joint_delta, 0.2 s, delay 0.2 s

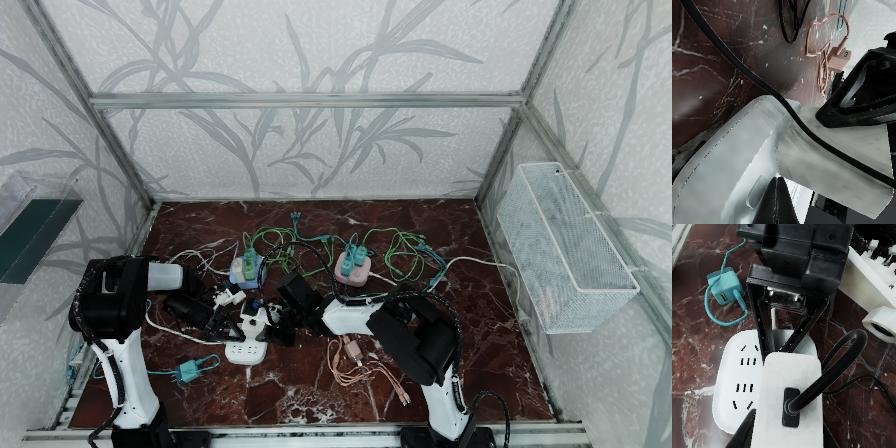R joints 51 114 63 4 -28 -25, 247 115 59, 2 77 -64, 100 -5 -3, 36. L joints 2 121 62 -65 55 38, 240 173 39, -30 -83 -47, -13 -45 88, 0. Camera -113 -64 902, 64 -1 -77, -1 -100 0

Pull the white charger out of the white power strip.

R499500513502507508481 L502510498547427501500
